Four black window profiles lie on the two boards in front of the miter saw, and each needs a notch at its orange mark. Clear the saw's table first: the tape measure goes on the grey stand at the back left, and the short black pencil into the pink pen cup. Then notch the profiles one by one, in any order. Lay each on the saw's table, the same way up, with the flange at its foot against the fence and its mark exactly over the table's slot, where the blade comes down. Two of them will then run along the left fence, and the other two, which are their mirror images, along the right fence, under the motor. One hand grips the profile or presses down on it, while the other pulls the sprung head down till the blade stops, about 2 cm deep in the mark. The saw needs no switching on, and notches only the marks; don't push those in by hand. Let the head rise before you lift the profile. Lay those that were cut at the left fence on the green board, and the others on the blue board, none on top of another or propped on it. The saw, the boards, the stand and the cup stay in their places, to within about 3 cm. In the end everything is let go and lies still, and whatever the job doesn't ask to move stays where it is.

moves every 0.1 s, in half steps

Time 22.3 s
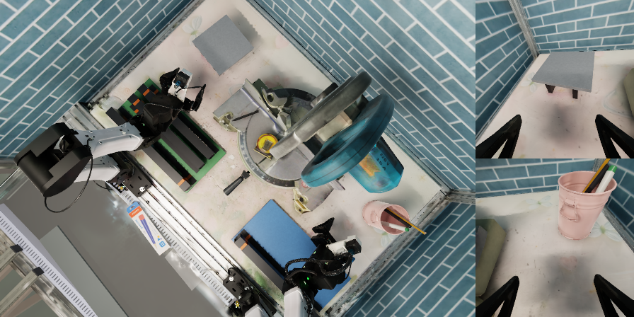C587 R583713201569550553561502420092 L463698325542534584585518451093

L498488484498510501500
L495476468498522501500
L505456430496550499500
L516444402493574498500
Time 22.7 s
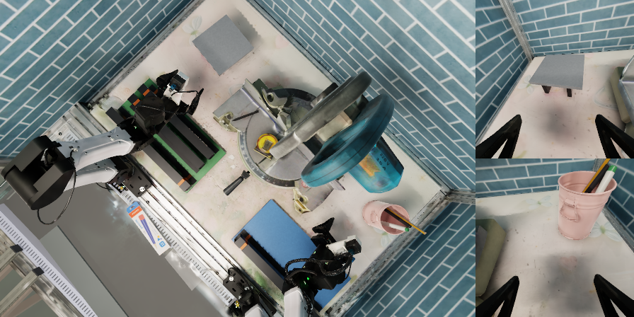C587 R583713201569550553561502420092 L462692319552533579579516441093

L559468386488594501500
L600506376483608507500
L635542374480616512500
L649536379483618507500
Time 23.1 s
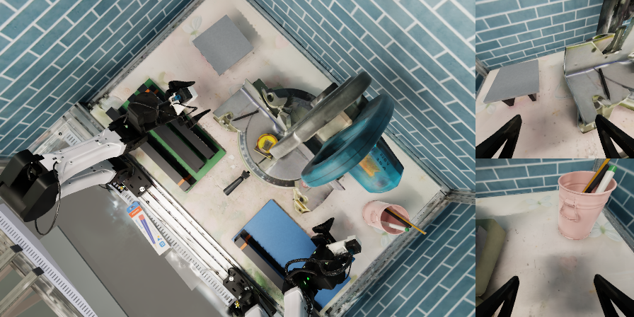C587 R583713201569550553561502420092 L474694304581540543542511410093

L654516377487618498500
L655492381490618488500
L648490385492614488500
L636496385490612488500
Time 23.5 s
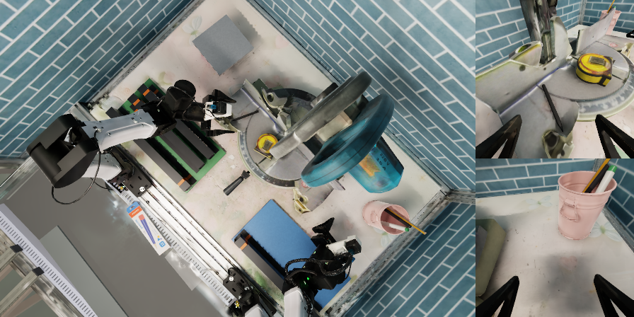C587 R583713201569550553561502420092 L499697290591541491488504401093

L599496401491590490500
L564498417492572494500
L523498443493546496500
L506496463493528498500
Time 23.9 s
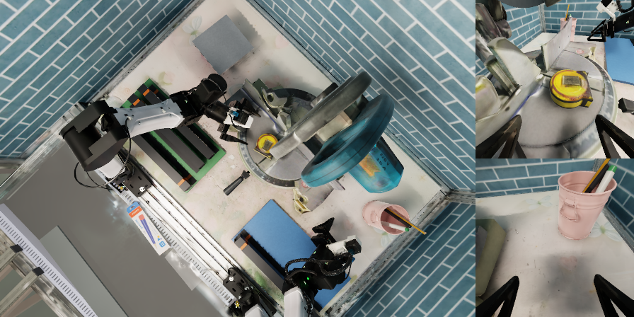C587 R583713201569550553561502420092 L511697281584538461458502409093

L497498476494516500500
L499498482496512499500
L500496485496508499500
L503496489496508499500
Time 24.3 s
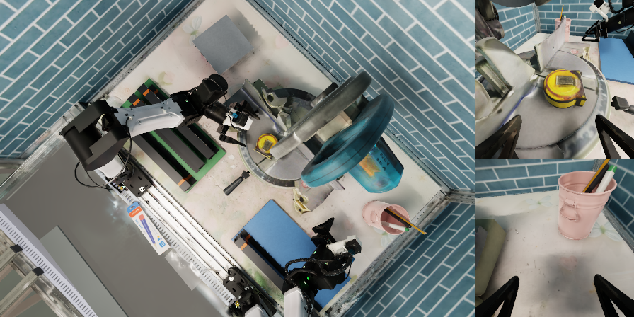C587 R583713201569550553561502420092 L510697279583537458454501411093

L504496491498506499500
L502498493
L499500496
hold
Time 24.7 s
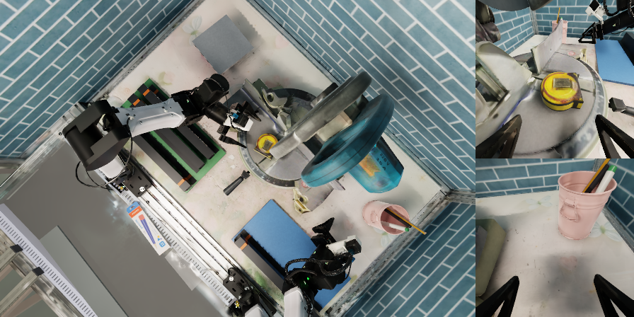C587 R583713201569550553561502420092 L510697278582536456452501412093

hold
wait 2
L510504493500500500491
L518510484500500500491
L535516471500500500495
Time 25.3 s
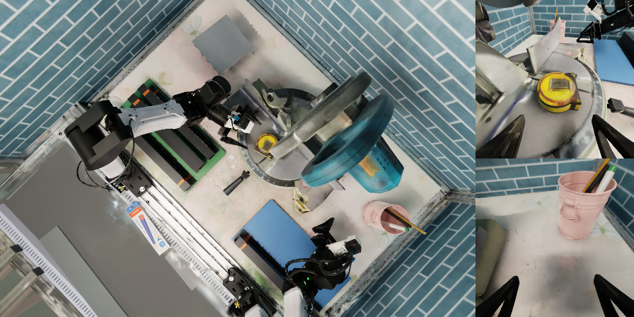C587 R583713201569550553561502420092 L511698276581536453450500413085

L550516469
L561516474501494498500
L568514483503490497500
L562508491503490497500
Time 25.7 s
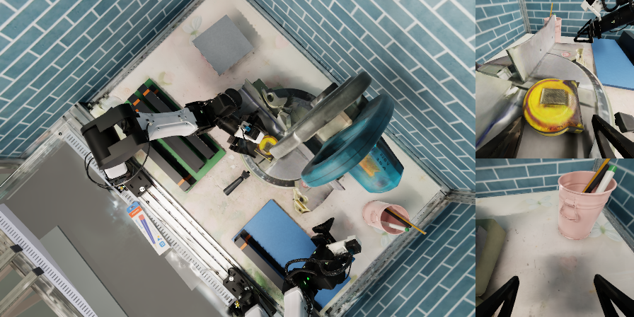C587 R583713201569550553561502420092 L519702269579536451448499415085

L554508493503490497500
L535500500503490497468
L523496508503490497468
L513494511501492498482
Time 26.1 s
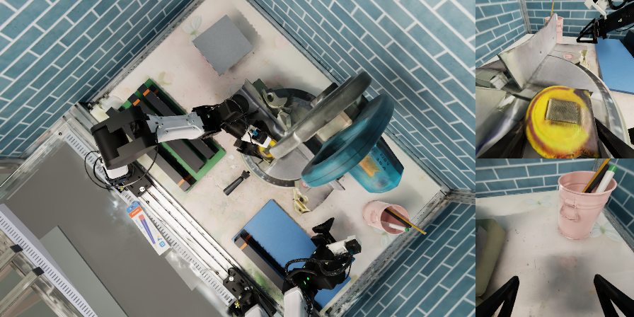C587 R583713201569550553561502420092 L523703267580537452449500414072

L512494511501492498481
L507480509501492498481
L502468506501492498490
L480454489501494498490
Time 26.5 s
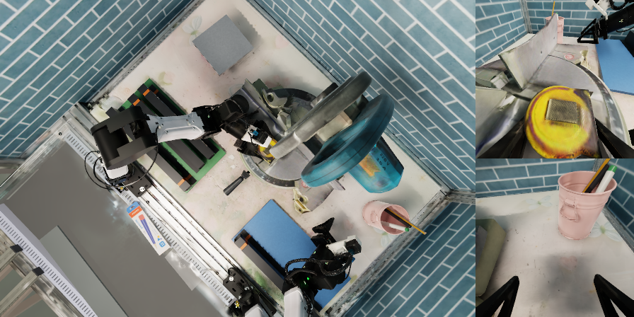C587 R583713201569550553561502420092 L523703267580537453450499414072

L460440470501494498490
L454438461501496496490
L462440463502498493490
L484446482505498488490
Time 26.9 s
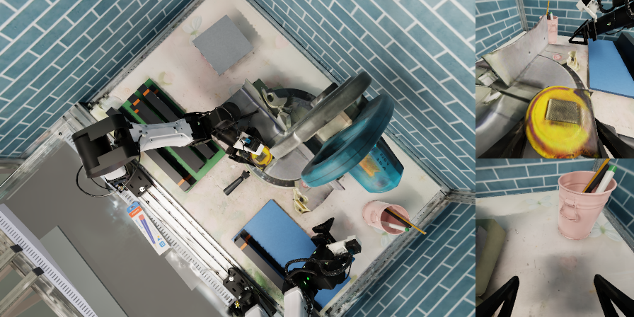C587 R583713201569550553561502420092 L516700261579539453450497413072

L495458495505496488490
L499462504505496488490
L502460506505496488490
L503458503504498486490
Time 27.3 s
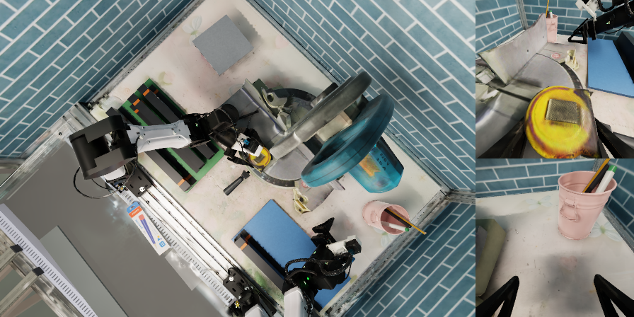C587 R583713201569550553561502420092 L516700260579540454451496413072

L503456503504498486490
L503460503504498486490
L505470503503498489490
L505484503502500493490
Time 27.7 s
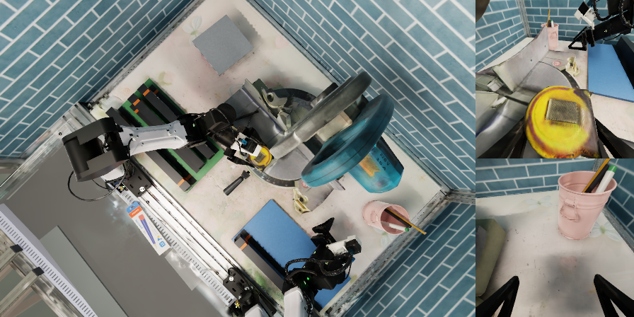C587 R583713201569550553561502420092 L516695261582536455452500413072

L503496503
hold
hold
R484488496500500500460 L481498505
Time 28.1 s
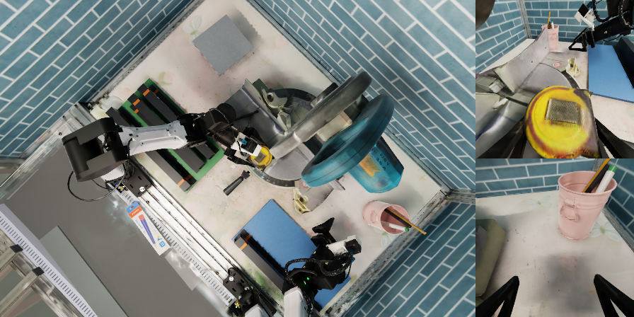C587 R583713201568550553561502420083 L516695261582536455452501412072

R469476492500500500460 L463492510
R428444481500500500460 L415480522501498502490
R395422476499500502474 L378466539500496500490
R368418475497502505484 L361466568500484500490
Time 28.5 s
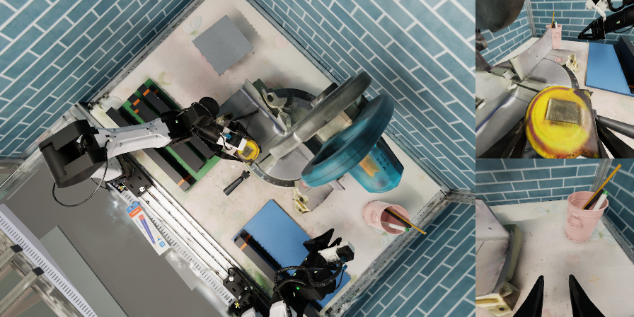C587 R572699201569543558563502423030 L503690267585536461457502410072

R357436474491506513500 L367476588498474501490
R354488500483510521500 L383498608495462504490
R363514524477516523500 L395516619491452507490
R384524554478522517500 L409522628490448507490
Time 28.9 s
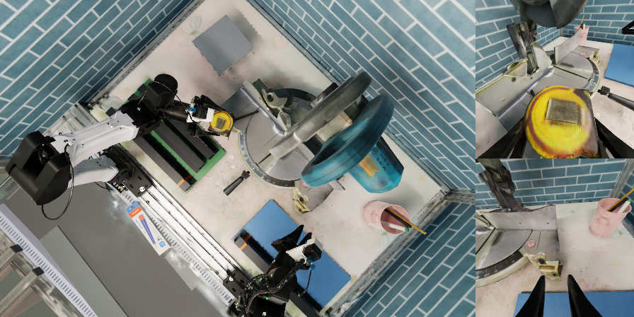C587 R544690209560549564571504430028 L485687288593534485483505402072

R405520567483530507500 L417518634491444505490
R420506579496534499500 L440516648493444504490
R422490591505532496500 L456516660494444502490
R416476601513528496500 L490520671494450502490
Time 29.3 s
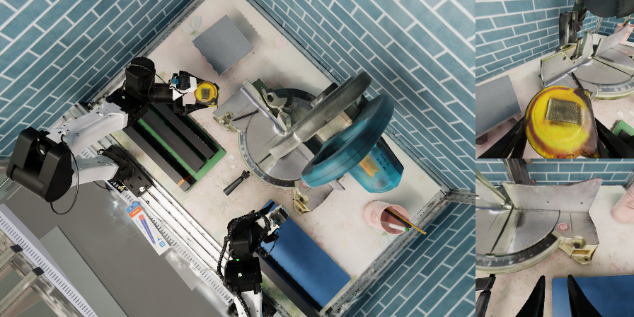C587 R525696225561557554568498426028 L475689311592536512512501401072

R412476606513524496500 L516516682498456501490
R412484608510520497500 L544508683501462498490
R414492608505516496500 L558506681503468497490
R425496615501514498500 L562512667503472497490
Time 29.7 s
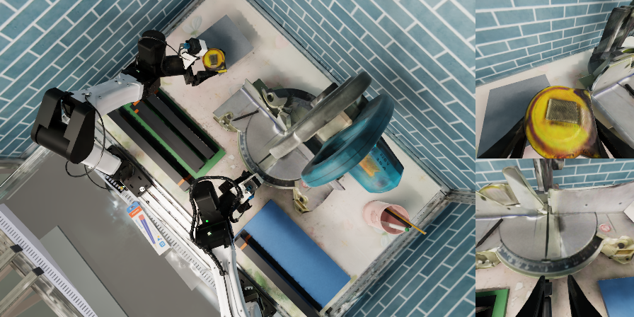C587 R508695247562556554564502423028 L482692338589537528530501405072

R431502622499512496500 L561520655501476498490
R449508629496510495500 L545540616500482500490
R461516634496508493500 L534558584500486500490
R477520633493506491500 L519560545498492501490
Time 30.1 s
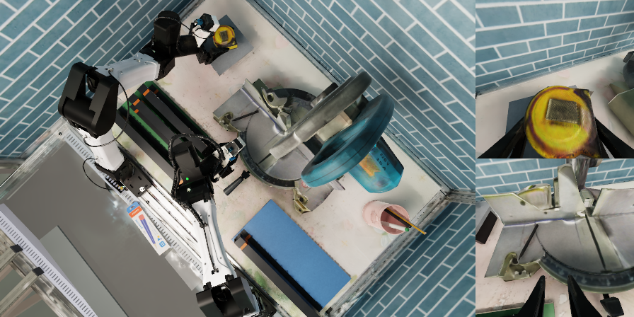C587 R496697273562557554562506422028 L488698356586536536538501408072

R488524634491506492500 L513554525
R499522600489504491500 L511530516502498499522
R510522566485504492500 L513510515506498498522
R516520518483502490500 L510502514504498499517
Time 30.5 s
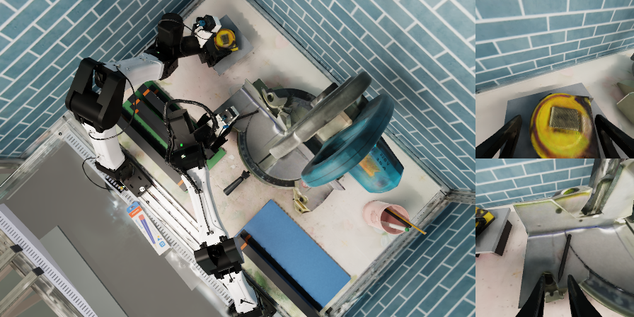C587 R493699292563556554561508421028 L489700358586534537539502408092

R514514498483502490500 L505520505
R512516484485500490500 L488524495493498504500
R509514489488500493500 L474518489491498505500
R509514489490500493500 L438496472491498507500
